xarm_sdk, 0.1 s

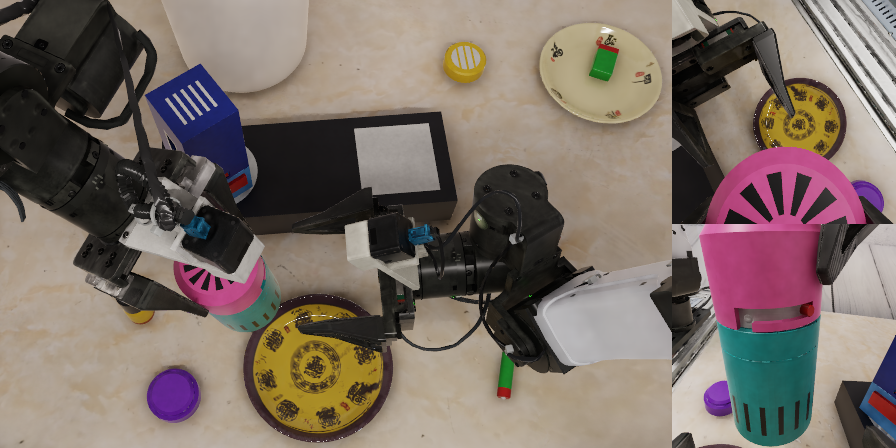R 226 7 142, -6 99 -10, 99 7 11, 89. L 208 83 220, -18 -61 -77, -88 44 -15, 66. Camera 3 -2 745, 41 -2 -91, -1 -100 2
right.set_servo_cartesian([226.2, 7.5, 142.4, 133.4, -81.7, 140.2])
right.set_gripper_position(800)
left.set_servo_cartesian([208.0, 83.2, 219.8, -169.1, -38.2, -123.3])
left.set_gripper_position(595)

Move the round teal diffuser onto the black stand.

right.set_servo_cartesian([225.6, 9.3, 150.1, 116.6, -80.8, 156.9])
left.set_servo_cartesian([208.2, 82.2, 219.6, -168.7, -38.1, -123.4])
left.set_gripper_position(228)
